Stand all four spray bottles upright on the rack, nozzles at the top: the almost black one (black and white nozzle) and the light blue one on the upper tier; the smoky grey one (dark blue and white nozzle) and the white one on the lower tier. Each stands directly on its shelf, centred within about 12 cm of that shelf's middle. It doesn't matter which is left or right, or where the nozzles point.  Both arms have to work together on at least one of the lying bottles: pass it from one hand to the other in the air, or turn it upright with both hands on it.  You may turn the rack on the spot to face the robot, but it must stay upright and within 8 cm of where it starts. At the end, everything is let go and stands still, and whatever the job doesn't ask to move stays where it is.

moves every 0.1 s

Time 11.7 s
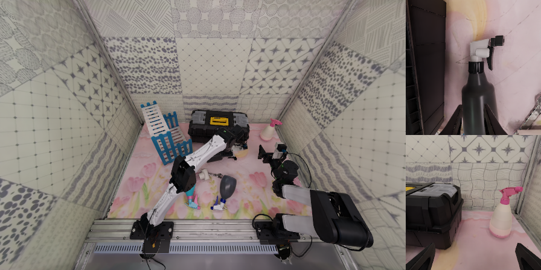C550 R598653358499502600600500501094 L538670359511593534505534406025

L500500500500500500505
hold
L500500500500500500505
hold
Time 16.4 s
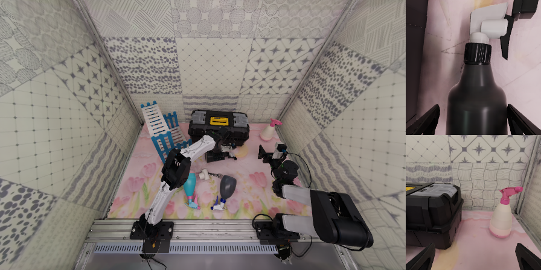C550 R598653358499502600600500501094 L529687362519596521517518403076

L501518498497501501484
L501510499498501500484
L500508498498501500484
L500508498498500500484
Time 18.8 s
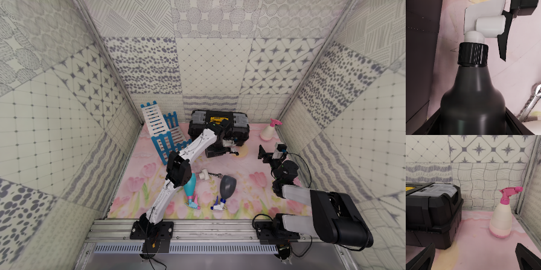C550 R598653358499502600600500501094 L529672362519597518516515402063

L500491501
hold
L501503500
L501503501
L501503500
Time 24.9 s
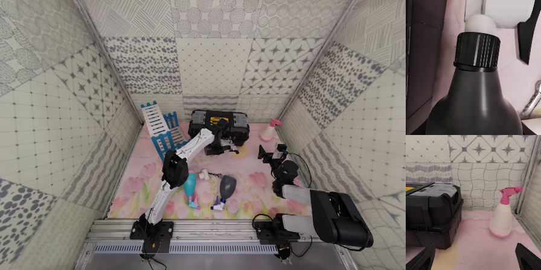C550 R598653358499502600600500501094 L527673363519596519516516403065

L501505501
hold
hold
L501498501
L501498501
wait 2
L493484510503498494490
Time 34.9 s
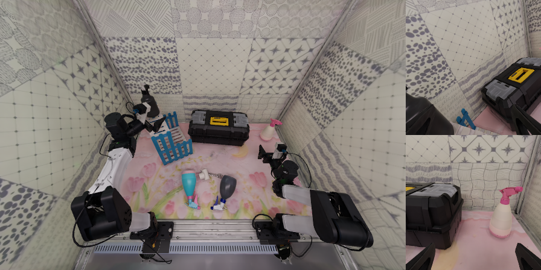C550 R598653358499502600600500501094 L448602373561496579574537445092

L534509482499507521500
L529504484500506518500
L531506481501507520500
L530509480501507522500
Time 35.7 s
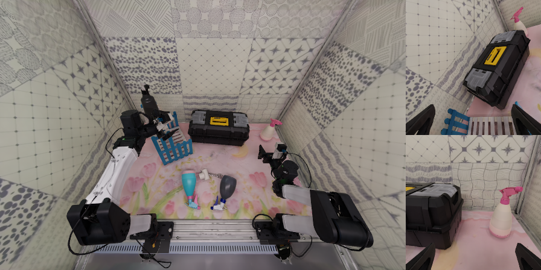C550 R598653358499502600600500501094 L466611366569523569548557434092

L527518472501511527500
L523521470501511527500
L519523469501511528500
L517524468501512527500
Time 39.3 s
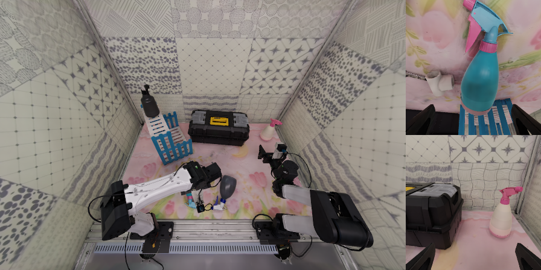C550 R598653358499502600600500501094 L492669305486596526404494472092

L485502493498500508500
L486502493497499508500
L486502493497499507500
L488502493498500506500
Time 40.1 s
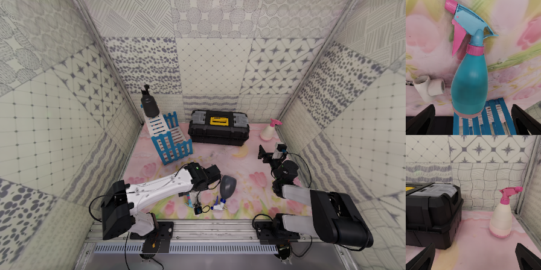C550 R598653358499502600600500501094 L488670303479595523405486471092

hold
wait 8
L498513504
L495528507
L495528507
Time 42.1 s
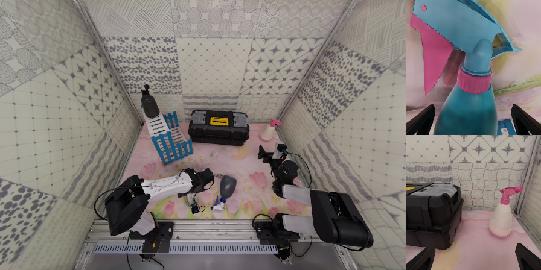C550 R598653358499502600600500501094 L484690307479595523405486471092

L502512506
L502507505499502499494
L500506503499501500494
L499506501498501501488
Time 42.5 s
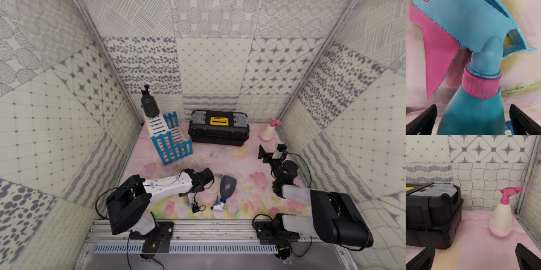C550 R598653358499502600600500501094 L485691308481595524405488472085

L498506500498501501488
L498505500498500501488
L499503500499500501488
L499502500499500501488
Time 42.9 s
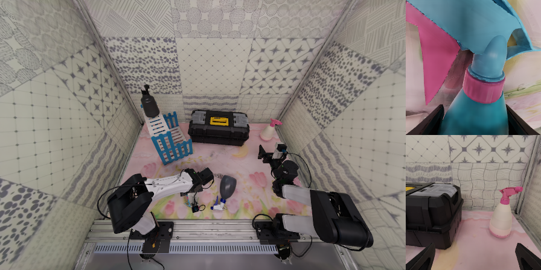C550 R598653358499502600600500501094 L484692309480595524405487473068

L499501499499500501488
L499501499499500500488
L500500499499500500488
L500500500500500500488
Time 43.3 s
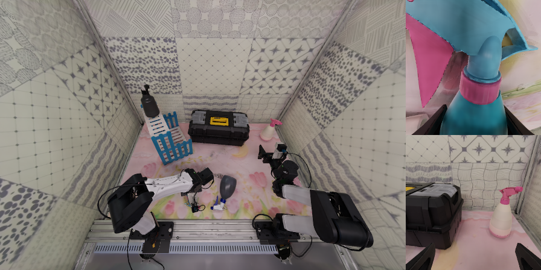C550 R598653358499502600600500501094 L484692308480595524405487473062

L500500500500500500494
L500500500500500500494
L500488500500500500494
L500476500500500500504
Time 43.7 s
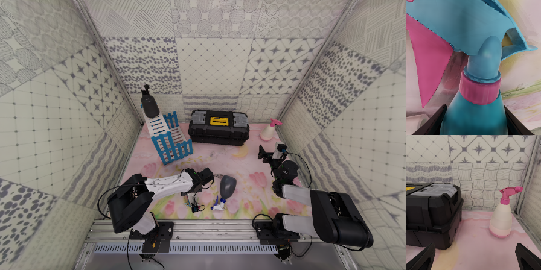C550 R598653358499502600600500501094 L484692308480595523405486473062

L500458500
L501443501
L500442501
L497449498
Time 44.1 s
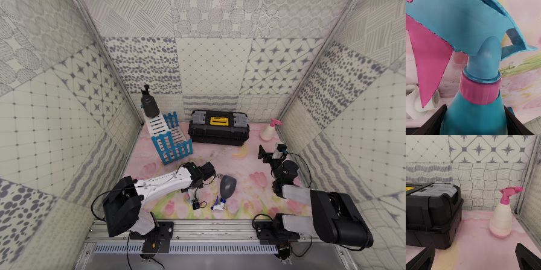C550 R598653358499502600600500501094 L486679310481596523404488473062

L493468495
L493480495
L495486496
L498487499
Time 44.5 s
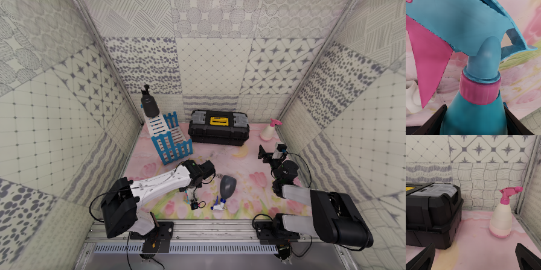C550 R598653358499502600600500501094 L484676308478595520405484474062

L501487500503500498500
L502487501503500497500
L502488502503500497500
L501492502502499498500
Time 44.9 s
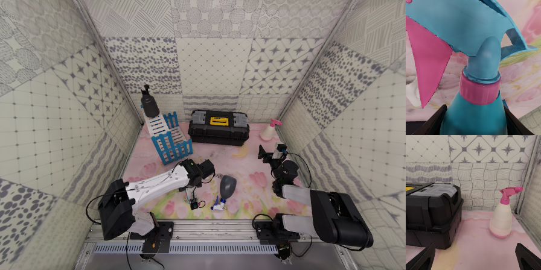C550 R598653358499502600600500501094 L484673308480596522405486473062

L500497501
hold
hold
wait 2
L503495506502496496500
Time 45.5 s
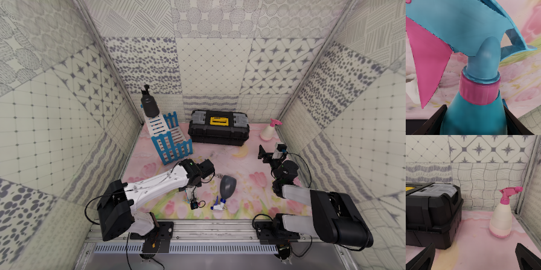C550 R598653358499502600600500501094 L484673308480596522405487472062

L506490512503492491500
L511484519504488484500
L513480523504485480500
L516477525505484476500
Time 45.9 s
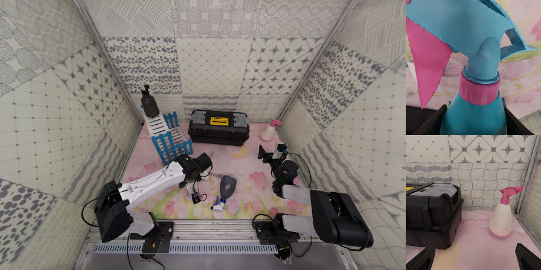C550 R598653358499502600600500501094 L485669313487596523407496463062

L519477525505484475500
L520477526505484475500
L521476527505484474500
L521474528505484473500
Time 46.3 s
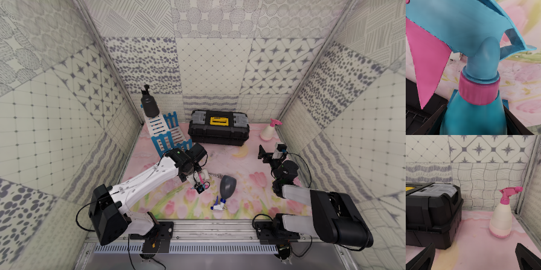C550 R598653358499502600600500501094 L488662321503596527418518446062

L521472529506484473500
L521470530506484473500
L523469531507484472500
L522468532507484471500
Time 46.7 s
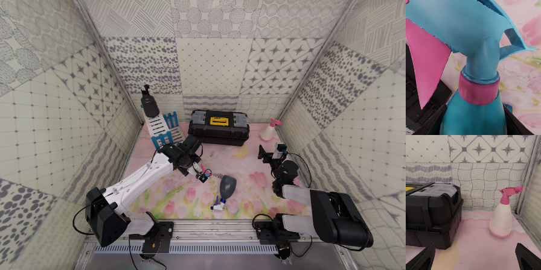C550 R598653358499502600600500501094 L490656327516593532432534435062

L521466532507484471500
L521464534508484471500
L521461536509484470500
L520459536509485470500
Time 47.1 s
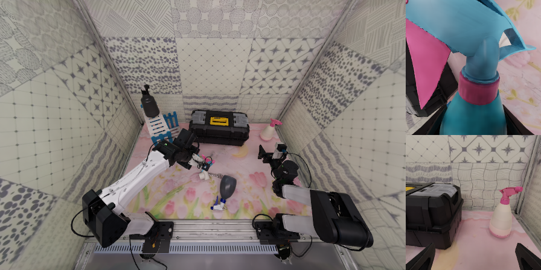C550 R598653358499502600600500501094 L492649336530586540456550425062

L518457537509485470500
L517454539510485469500
L516454540510484469500
L515453541510484469500
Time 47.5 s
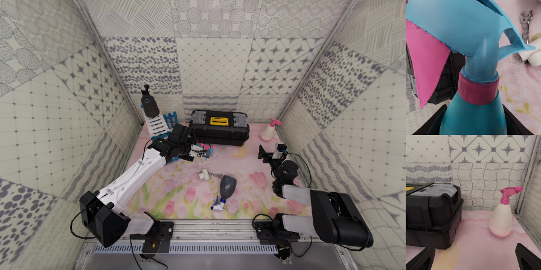C550 R598653358499502600600500501094 L494642345540577550483560422062

L513451542511485469500
L511450544511485469500
L509452545511485470500
L506452545511485470500
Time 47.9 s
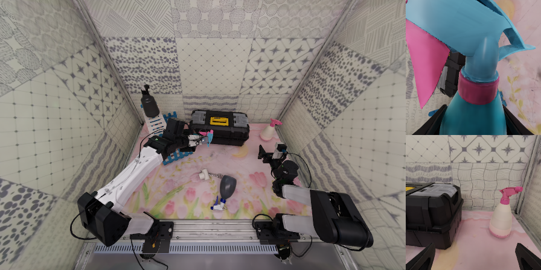C550 R598653358499502600600500501094 L493632355546564562511565425062

L504453545510485470500
L499453544510485470500
L497451543511485470500
L493450540512486470500
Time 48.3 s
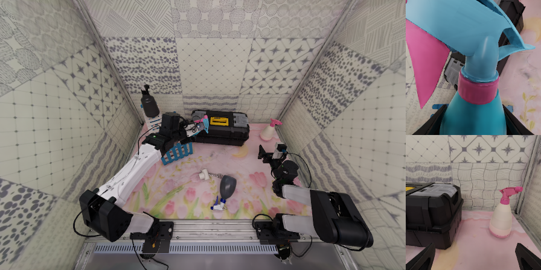C550 R598653358499502600600500501094 L490624365547551572539561432061

L490450538513486471500
L485449536513486471500
L481450534513485471500
L476451530513485471500
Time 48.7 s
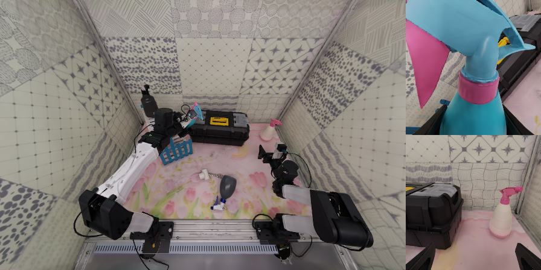C550 R598653358499502600600500501094 L485617372544538581561554442061

L472452527513485472500
L467455523512485473500
L463457519512484473500
L474465512511489480500
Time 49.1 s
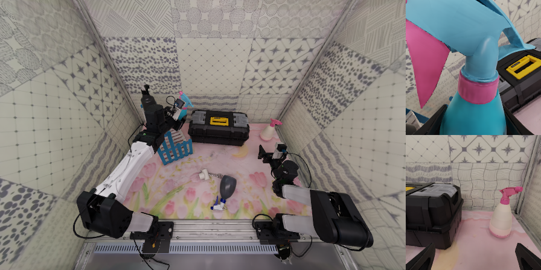C550 R598653358499502600600500501094 L473608379536524590582537458061

R511496509499497499494 L472467508511489481500
R521493519497495499494 L468467504511488481500
R521493521497495499488 L470467502511490483500
R518495523495491499488 L468466500512489484500
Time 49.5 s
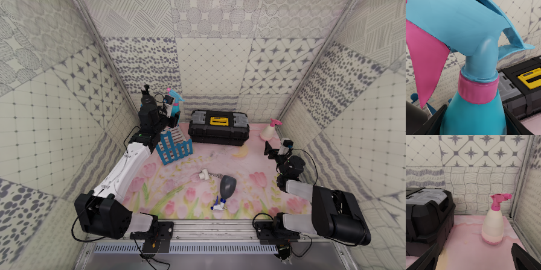C550 R606649363499501600600500501081 L464605381528519594592525468061

R517500523493488499488 L469466498512490484500
R523499527492488499488 L466468497511489484500
R525498527493487499488 L463470495511488484500
R522500526492486499488 L462472494511488484500
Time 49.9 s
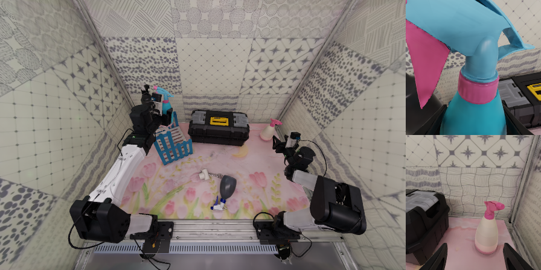C550 R615646371493504600600499507065 L455603380520514597597513479061

R522502524491485500493 L462474493511488484500
R522502522492486500500 L464480493511488485500
R519503519493486500500 L469485493511490487500
R515505516493488501500 L475489493511492489500
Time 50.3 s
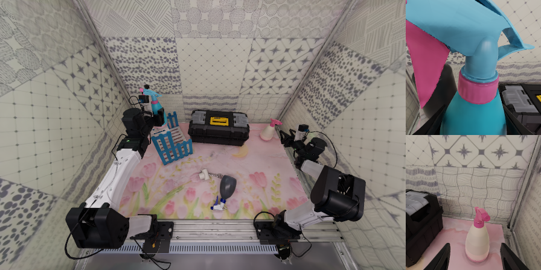C550 R626643379484508598599499516058 L444603378509512599600500491061

R510506513493489501500 L479487494512493491500
R505506508494491501500 L484484496511495494500
R503506506495493501500 L490489497510496496500
R503507504496494501500 L493492498509497498500
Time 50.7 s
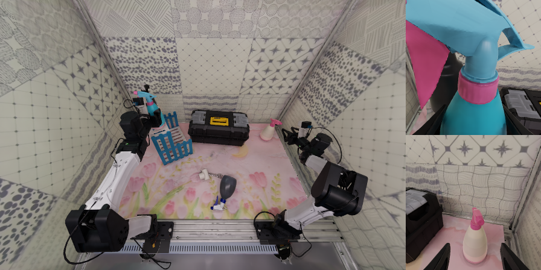C550 R630643383477512597597500523058 L440604377504509600600492497061

R504506505497495501500 L496495498509498500500
R505505504497496500500 L496497499508499500500
R504503504498496500500 L497499499507499501500
R504502504498496500500 L497501499506499501500
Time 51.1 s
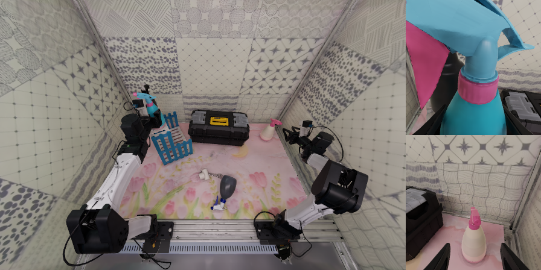C550 R632643384475513596597500525058 L440605377503506600600492497061

R504503504498496500500 L497504499505499501500
R503504503498497500500 L497504500504499501500
R501504502498497501500 L497504500503499501500
R500504501498497501500 L497504501
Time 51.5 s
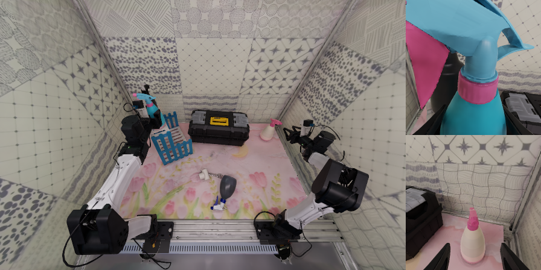C550 R633643385473514595596501527058 L440605376503503600600492497061

R500504501 L497504501
R500504501 L497504501
R500504501 L497504501
R500503501 L497504501
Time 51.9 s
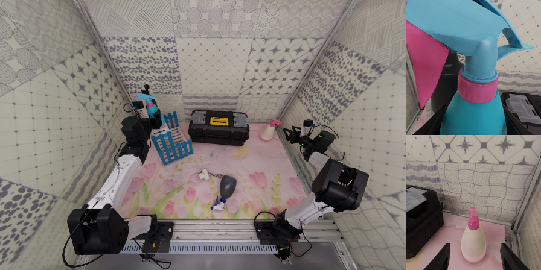C550 R633643385472515595596501529058 L439605376503501600600492497061

L498504501
L498504501
L498504500
L499504501
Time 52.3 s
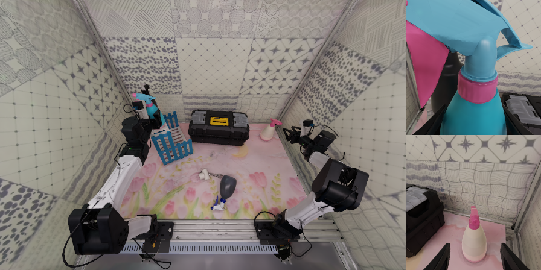C550 R633644385471515594596502529058 L439605376503500600600492497061

L499504501
L499504500
L499504500
L499503500
L500504501
L500503500
L500503500
L500503501499500500533
L500503500499500500533
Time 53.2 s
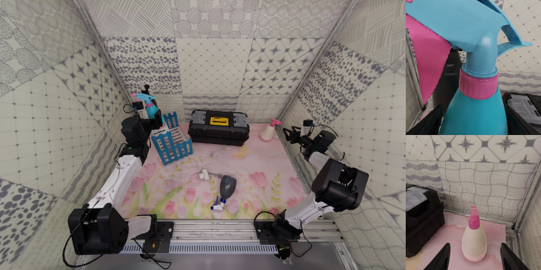C550 R633644385471515594596502529058 L438606376502502600600493498082

L501502500499501499520
L503492501503501499500
L503486501505501499500
L503485500506501499500
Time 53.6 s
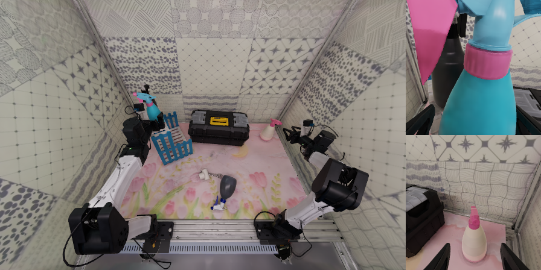C550 R633644385471515594596502529058 L438609376501506600600493499092

R496505513 L503485500505501499500
R492510526 L503486500505501499500
R488515537 L502489500504501500500
R484515542 L501490500503501500500
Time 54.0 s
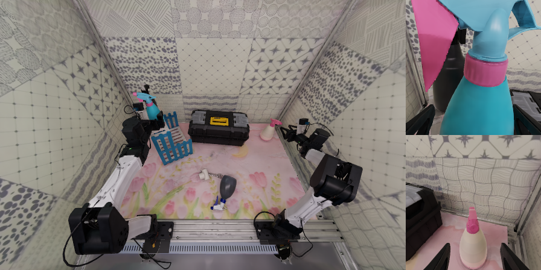C550 R631648392469516594595502531058 L438607376501503600600493499092

R488508532 L501493500
R492504529502503499500 L501495500
R494504529502503500500 L501497500
R493505531502502500500
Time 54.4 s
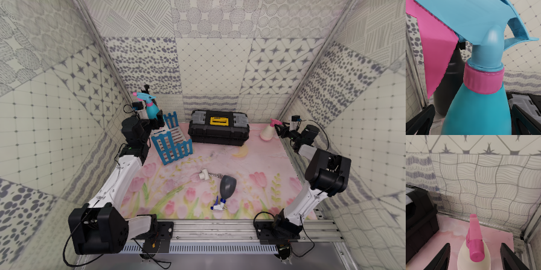C550 R628651402469516594595501531058 L438606376502501600600493499092

R491508529
R491507523
R493504520
R496500513
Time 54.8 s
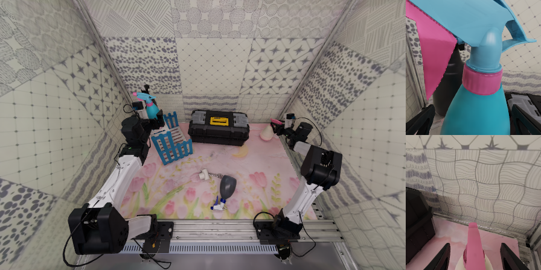C550 R625654409469516594595501532058 L438605376502501600600493498092

R497499508
R498499504501502501495
R498499503501502501495
R497499503501502501490
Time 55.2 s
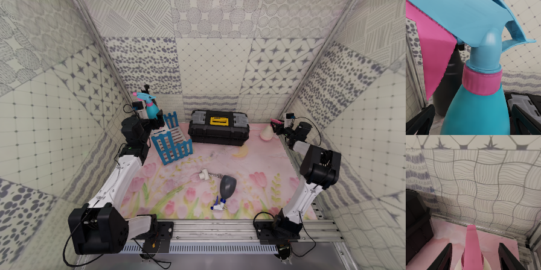C550 R626654410470516594595501531052 L438605376502501600600493498092

R497499503501501501490
R497500502500501501490
R498501501500500500490
R500501500500500500490
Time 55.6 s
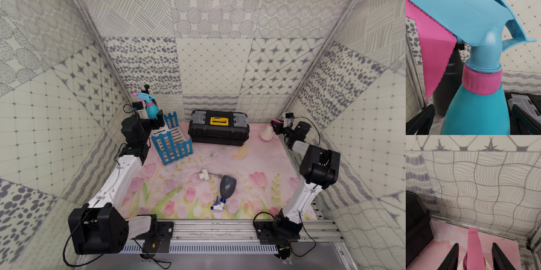C550 R625654411470515594595501530036 L438606376502501600600493498092

R500501500500500500490
R500501500500500500490
R500501500500500500490
R500501499500500500490
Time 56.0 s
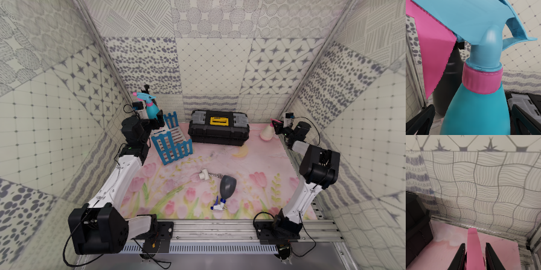C550 R625654411470515594595501530023 L438606376502501600600493498092

R500501499500500500490
R500501499499500500490
R500501499499500500492
R500501499499500500493
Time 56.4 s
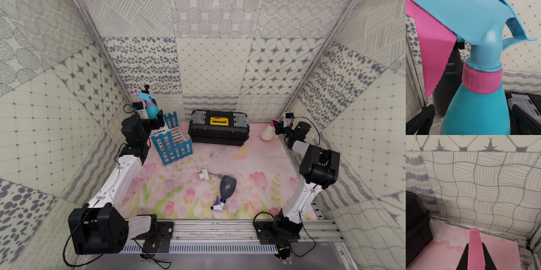C550 R625654411470515594595501530010 L438606376502501600600493498092

R500501499499500500495
R500501499499500500495
R500501499499500500495
R500501499499500500505
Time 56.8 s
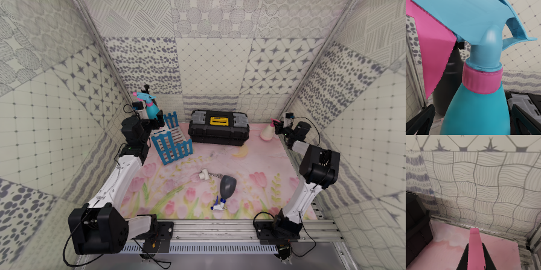C550 R625654411470515594595501530010 L438606376502501600600493498092

R500489497
R501477495
R494466487499498500500
R488456479499496500500
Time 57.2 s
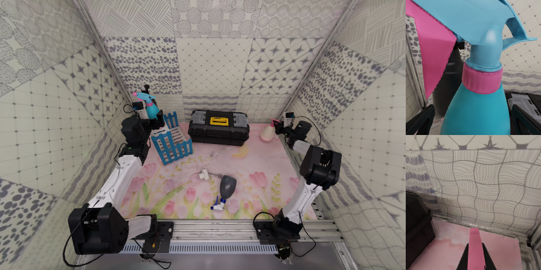C550 R624652409470518594595503529010 L438606376502501600600493498092

R484450476501494499500
R475454470503491498500
R468465467502488498500
R463477463501486499500
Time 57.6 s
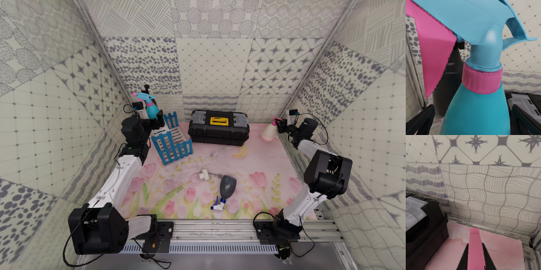C550 R619642401466519592594504534010 L438606376502501600600493498092

R470481472501488499500
R467479471502488499500 L500497493
R465477469503487499500 L500493485
R461476463502486499500 L500489478
